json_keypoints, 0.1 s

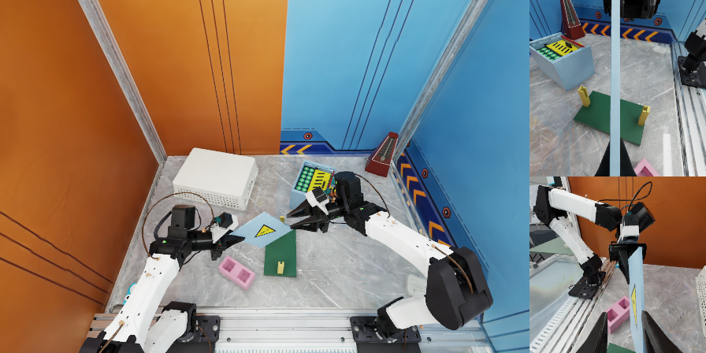R 229 -17 276, -26 96 -9, 97 26 -1, 34. L 208 139 207, 24 -89 -38, -96 -27 2, 4. Camera -127 61 900, 64 0 -77, 0 -100 0
{"right": {"points": [260.5, -132.5, 287.0, 203.4, -24.1, 276.4, 255.5, -10.1, 275.6]}, "left": {"points": [178.9, 246.1, 252.4, 196.8, 135.8, 207.0, 219.8, 142.4, 206.4]}}

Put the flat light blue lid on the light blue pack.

{"right": {"points": [277.1, -124.7, 284.4, 217.4, -17.4, 275.8, 270.3, -2.2, 274.2]}, "left": {"points": [178.9, 246.1, 252.4, 198.8, 136.4, 207.0, 218.0, 141.9, 206.5]}}
